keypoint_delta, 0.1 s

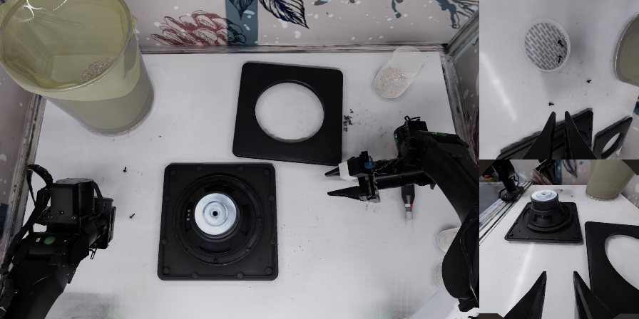R 196 751 187, -88 48 -5, -6 0 100, 41. L -305 767 128, -7 92 40, 13 -39 91, 15. Camera 848, -1 95 31, 100 1 0

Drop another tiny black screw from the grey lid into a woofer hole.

R500500500500500504500500495 L474505517506516467520505472
